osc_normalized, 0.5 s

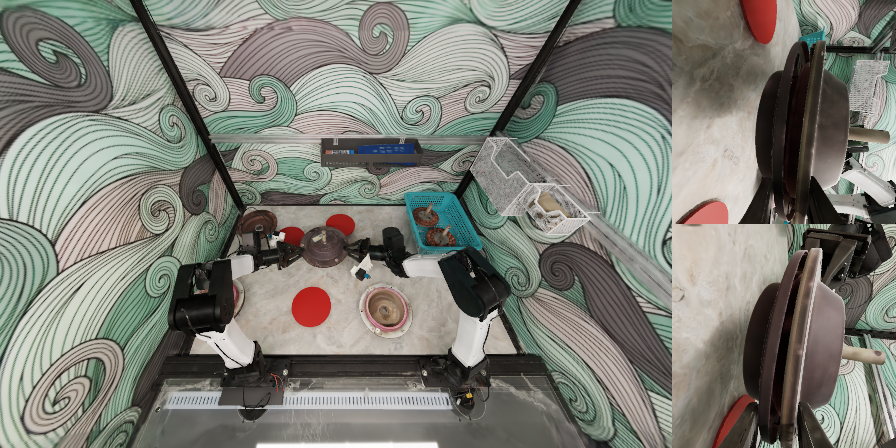R 381 13 123, 27 92 -27, 10 25 96, 25. L 370 196 125, 35 -89 -28, 13 -25 96, 25. Camera -55 60 795, 65 0 -76, 0 -100 0

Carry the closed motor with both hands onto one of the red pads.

[0.280, -0.074, 0.080, 0.003, -0.012, -0.038, 1.00, 0.330, -0.074, 0.101, 0.012, -0.031, -0.041, 1.00]
